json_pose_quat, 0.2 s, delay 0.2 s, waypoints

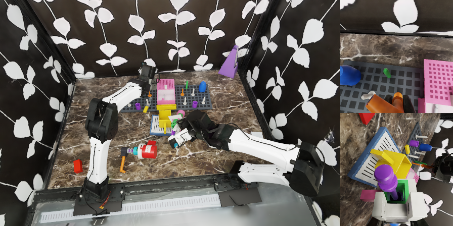R 237 -72 170, 63 46 -62, 48 40 78, 31. L 549 79 128, 75 3 -66, 5 -100 2, 14. Camera -160 3 880, 55 -4 -84, -9 -100 -1
{"right": {"position": [0.237, -0.072, 0.170], "rotation": [0.205, 0.391, 0.810, 0.385], "gripper": 0.031}, "left": {"position": [0.549, 0.079, 0.128], "rotation": [0.001, -0.912, -0.028, -0.409], "gripper": 0.014}}

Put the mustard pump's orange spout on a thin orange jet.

{"right": {"rotation": [0.202, 0.390, 0.812, 0.384], "gripper": 0.000}, "left": {"position": [0.551, 0.080, 0.115], "rotation": [0.002, -0.912, -0.027, -0.409], "gripper": 0.000}}
